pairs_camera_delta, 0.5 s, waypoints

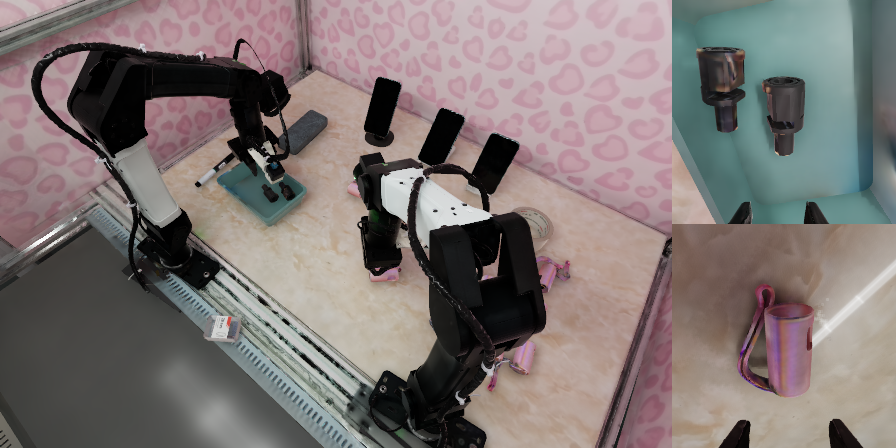R 84 77 757, 0 58 81, 7 81 -58, 40. L -186 -137 904, -1 59 81, -81 47 -34, 26. Camera 733, 0 -58 -81

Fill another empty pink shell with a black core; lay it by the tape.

R: position x=+12 y=+21 z=+29 rotation rx=+0.2 ry=+0.0 rz=-0.2 grip=-1 | L: position x=+1 y=+27 z=+26 rotation rx=+0.5 ry=-0.1 rz=-0.2 grip=-1
